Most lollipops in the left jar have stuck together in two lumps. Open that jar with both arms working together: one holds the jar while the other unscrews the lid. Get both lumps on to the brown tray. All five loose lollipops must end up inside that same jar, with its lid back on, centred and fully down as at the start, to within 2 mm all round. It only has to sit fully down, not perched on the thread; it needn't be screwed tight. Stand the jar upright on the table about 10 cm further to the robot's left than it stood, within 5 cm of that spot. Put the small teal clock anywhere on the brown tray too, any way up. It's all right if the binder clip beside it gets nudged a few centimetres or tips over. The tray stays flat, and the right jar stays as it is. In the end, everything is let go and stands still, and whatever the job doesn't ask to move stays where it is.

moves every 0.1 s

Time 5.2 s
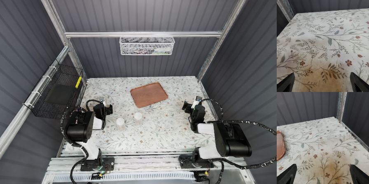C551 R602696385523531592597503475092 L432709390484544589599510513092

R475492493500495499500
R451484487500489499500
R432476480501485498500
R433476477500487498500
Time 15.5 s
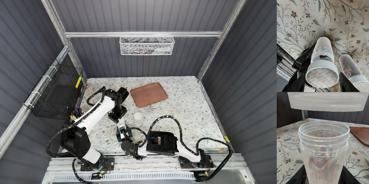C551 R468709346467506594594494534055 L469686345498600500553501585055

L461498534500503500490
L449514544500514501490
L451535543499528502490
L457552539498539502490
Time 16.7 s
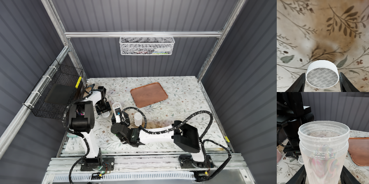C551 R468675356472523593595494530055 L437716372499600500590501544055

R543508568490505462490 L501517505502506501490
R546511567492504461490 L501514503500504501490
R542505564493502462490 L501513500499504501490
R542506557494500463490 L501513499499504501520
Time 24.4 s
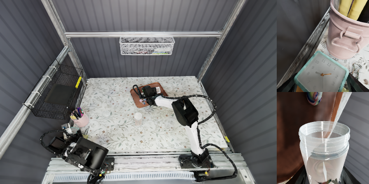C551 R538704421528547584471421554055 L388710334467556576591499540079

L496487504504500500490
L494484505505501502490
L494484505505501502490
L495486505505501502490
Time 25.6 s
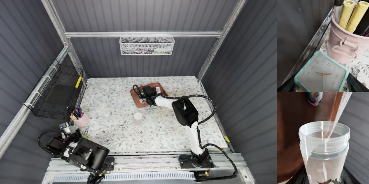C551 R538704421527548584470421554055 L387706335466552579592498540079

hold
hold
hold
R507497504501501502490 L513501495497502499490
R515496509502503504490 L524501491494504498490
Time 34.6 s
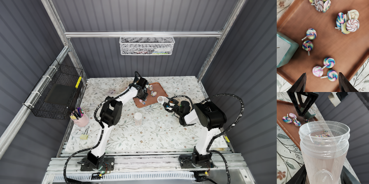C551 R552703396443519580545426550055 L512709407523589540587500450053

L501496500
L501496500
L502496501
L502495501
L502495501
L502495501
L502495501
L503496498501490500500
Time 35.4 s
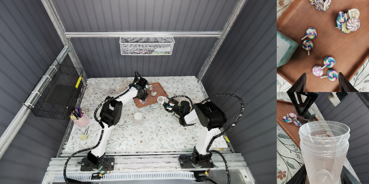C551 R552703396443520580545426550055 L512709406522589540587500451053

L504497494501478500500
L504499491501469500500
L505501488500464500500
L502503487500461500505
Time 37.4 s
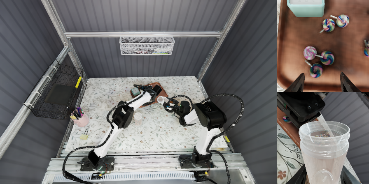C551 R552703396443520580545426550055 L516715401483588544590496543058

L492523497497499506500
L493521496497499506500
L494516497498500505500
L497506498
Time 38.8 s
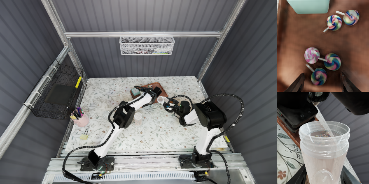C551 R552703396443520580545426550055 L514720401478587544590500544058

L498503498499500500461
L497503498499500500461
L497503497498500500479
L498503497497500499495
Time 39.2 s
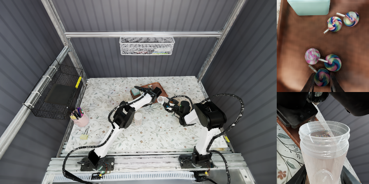C551 R552703396443520580545426550055 L514720402477586545590501544024

L498503497497500499495
L499503497497500499495
L498494497497500499506
L499485497497500499500
L498460492497502498500
L497435488499504498500
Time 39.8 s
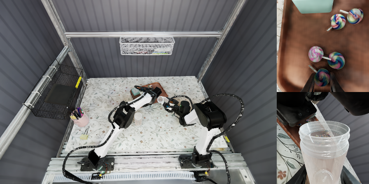C551 R552703396443520580545426550055 L512720399475587541590505544024

L505427488505514496500
L515418489511524493500
L523419491516532490500
L534425496519537487500
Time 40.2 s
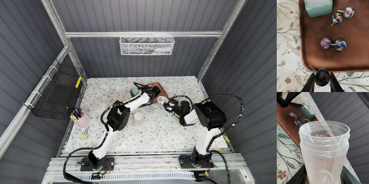C551 R552703396443520580545426550055 L511707392482587546597507525024

L539434499520539487500
L539439501520539487500
L539437502521540487500
L539433501521540486500
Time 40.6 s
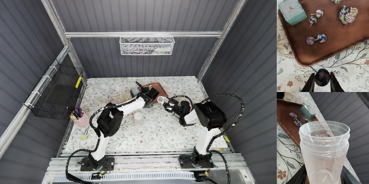C551 R552703396443520580545426550054 L517701387504583555599502490024

L539428501522541485500
L539426501522541485500
L539425498523541485500
L538426496523541486500
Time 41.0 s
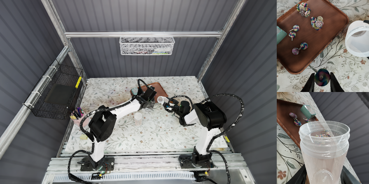C551 R552703396443520580545426550054 L526692383531577556589498454024

L535433497522538486500
L534439498520535486500
L533454502517526487500
L532466504514518488500
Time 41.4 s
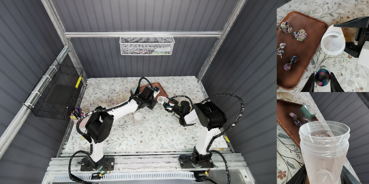C551 R552703396443520580545426550054 L532687381550570551572499431024

L525468506512511489500
L519470506510507490500
L515470504508505491500
L513468504508505491500
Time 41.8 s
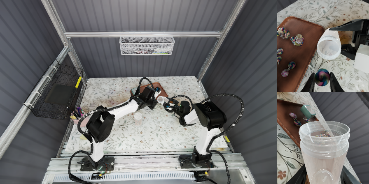C551 R552703396443520580545426550054 L534688381553568551569500428024

L513468504508504491500
L512468504508504492500
L511470503507503492500
L507474503506502494500
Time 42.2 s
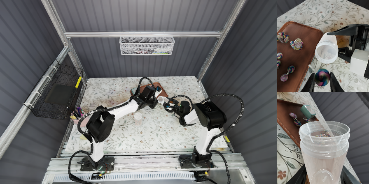C551 R552703396443520580545426550054 L537685382557564551567499426024

L505477503505501495500
L503480502504501496500
L501484501502500497500
L501489501
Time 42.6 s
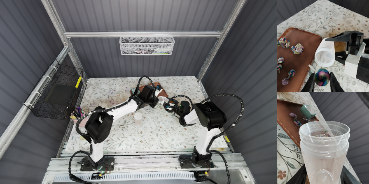C551 R552703396443520580545426550054 L538680382560560553566499425024

L501495501
hold
L499503500
L499504499
L499504499
L499504499
L498504499
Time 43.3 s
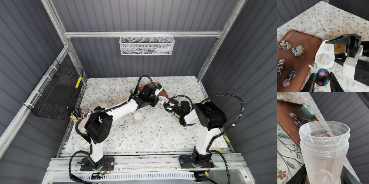C551 R552703396443520580545426550054 L538679383560559553566500425024

L498504500
L499503500
L500502500
L500502500
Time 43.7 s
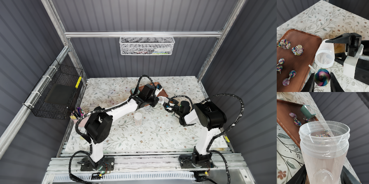C551 R552703396443520580545426550054 L538679382560560553566499425024

hold
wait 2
L507507506
L513512511
L516517513
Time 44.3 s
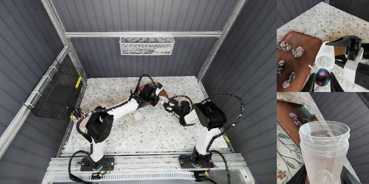C551 R552703396443520580545426550054 L540679384560559553567499425024

L514523512
L512523508
L512518508
L509510507
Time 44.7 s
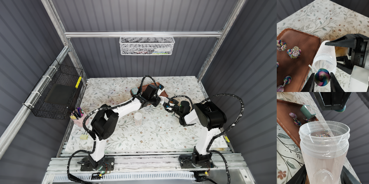C551 R552703396443520580545426550054 L543685386560561552566498425024

L507506506
L504505504
L504505504
L504506504
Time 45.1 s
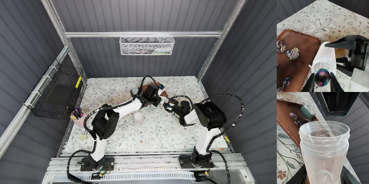C551 R552703396443520580545426550054 L543685386560561552566498425024

L503506504
L503506503
L501504502
hold
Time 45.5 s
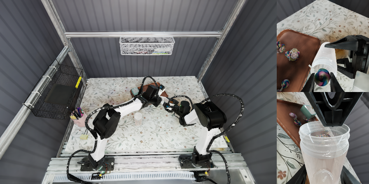C551 R552703396443520580545426550054 L544686387560560552566499425024

hold
hold
hold
hold
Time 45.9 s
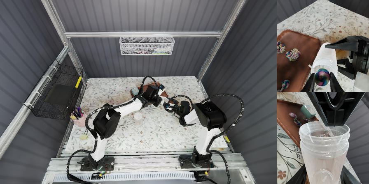C551 R552703396443520580545426550054 L544686387560560553566499425024

L500500499500500501514
L500500499500500501513
L500501499500500501508
hold
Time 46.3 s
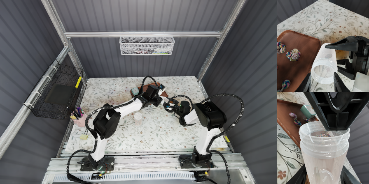C551 R552703396444520580545426550054 L544686387560560553567499425036

L482485491
L464468483
L452481493496507507500
L446496508494513512500
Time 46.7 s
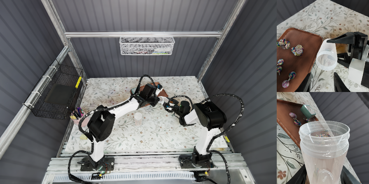C551 R552703396444520580545426550054 L537680386559562552566501425036

L447521523491519517500
L450543522487524522500
L454557514483528525506
L456558507481530525506
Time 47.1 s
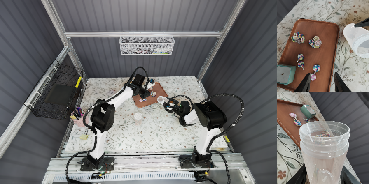C551 R552703396444520580545426550054 L521689401552576539553507415040

L454553504481531524505
L451548503481530523500
L464537491483523517500
L477528478485516510500
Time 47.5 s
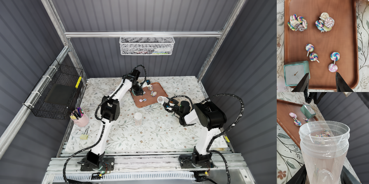C551 R552703396444520580545426550054 L508702410542588522533508406043

L488519469486510506500
L497510476491507502500
L501519484493505500500
L504530489494504499500
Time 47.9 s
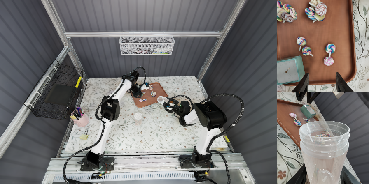C551 R552703396444520580545426550054 L506705406539591515528504404043

L504538491494503499500
L505539493495503499500
L504535493495503499500
L503531492495503498500
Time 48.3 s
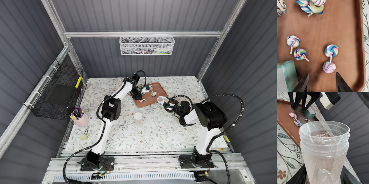C551 R552703396444520580545426550054 L507714407538591514527503404043

L502526491496502498500
L502524490495502498500
L502517490495502498500
L502510491496502498500
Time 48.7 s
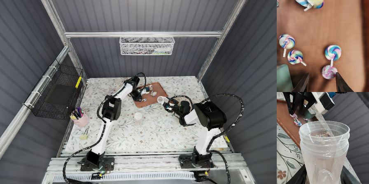C551 R552703396444520580545426550054 L507719407539591514527504404043

L501509490495502499500
L501510489495502499500
L500510488494502499500
L500510488494502499500
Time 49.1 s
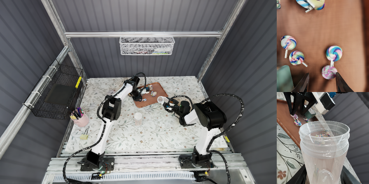C551 R552703396444520580545426550054 L507719407539591515527504404043

L500510488494502499500
L500509489495501500500
L499506492496501500500
L499503495
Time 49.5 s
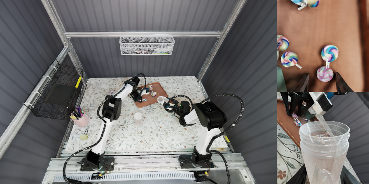C551 R552703396444520580545426550054 L508720405540591511526501403043

L499502496
L499502497
L499502498
L499502497
L499502498
L499502498
L499502498
L499502498
L499502498
L499502498
L499502498
L500501496499500500476
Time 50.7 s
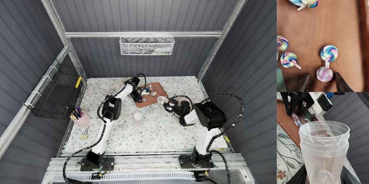C551 R552703396444520580545426550054 L508720405541591511525501403038

L502501494499500500476
L501501494499500501487
L501502494499500501495
L500492494498500501495
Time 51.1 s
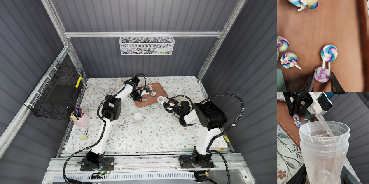C551 R552703396444520580545426550054 L508720405542590512525501403025

L501483494498500501495
L500473493499500502505
L500463497
L502454505505499499500
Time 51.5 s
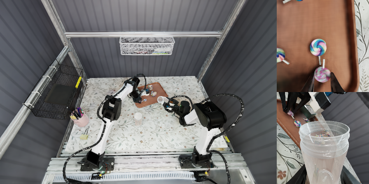C551 R552703396444520580545426550054 L507718400539592504525493403025

L502446510507499498500
L503453512508499498500
L503463511508499498500
L503475510507500498500
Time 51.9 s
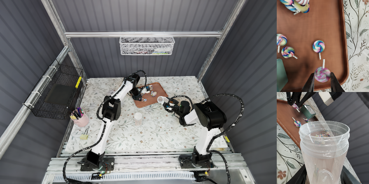C551 R552703396444520580545426550054 L507711400539592504525494403025

L502479510507499498500
L503479512508499498500
L504478514509500497500
L504479513509500497500
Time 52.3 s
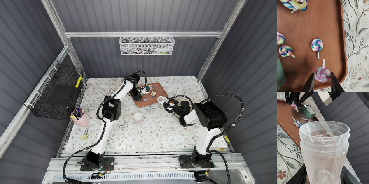C551 R552703396444520580545426550054 L507711399538592503525493403025

L504480512508500498500
L503481510507500498500
L502483508506500499500
L500489504504499500500
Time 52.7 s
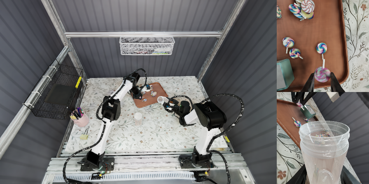C551 R552703396444520580545426550054 L508707402540591508524498403025

L499495502
L498501501
L498506499
L498507498
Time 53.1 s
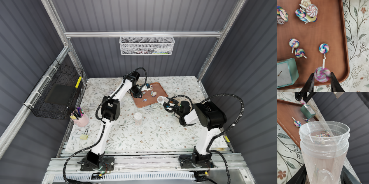C551 R552703396444520580545426550054 L508704403540591511525501403025

L498507498
L499506498
L499506498
L499505498
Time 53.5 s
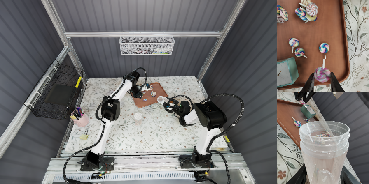C551 R552703396444520580545426550054 L507705403540591511525500403025

L500505498
L500504499
L500502499
L500502500
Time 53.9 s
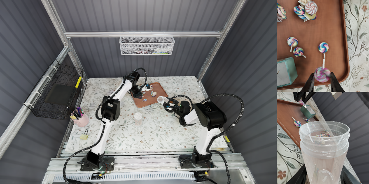C551 R552703396444520580545426550054 L507706403540591510525500403025

L500502500
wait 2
L515489489501491498500
L529476479502482496500
L541461470504475494500
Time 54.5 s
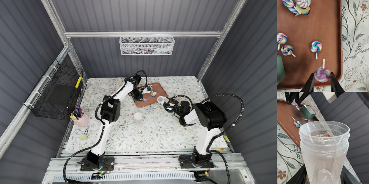C551 R552703396444520580545426550054 L510708396537593509534496406025

L550441476510471491500
L550435482513467489500
L543440485511463490500
L539450484508462491500
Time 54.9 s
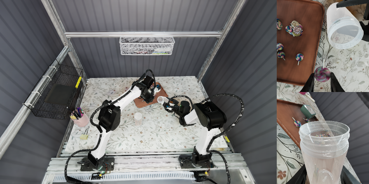C551 R552703396444520580545426550054 L529690385539588527556500417025

L536455483507461492500
L520468492505470494500
L507473502505479495500
L496477510505487496500
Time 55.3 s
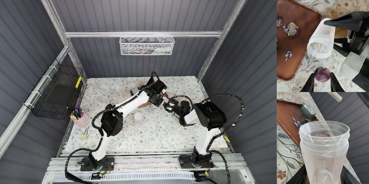C551 R552703396444520580545426550054 L538686379534587536574499432025

L490479515505490497500
L502491517505494497500
L514503520505496497500
L518509519504498498500
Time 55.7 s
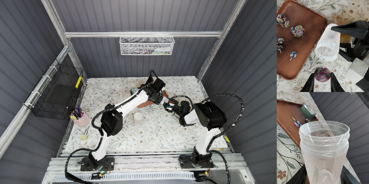C551 R552703396444520580545426550054 L539683383534584541578499437025

L518519517
L514525512
L513522510
L511513509
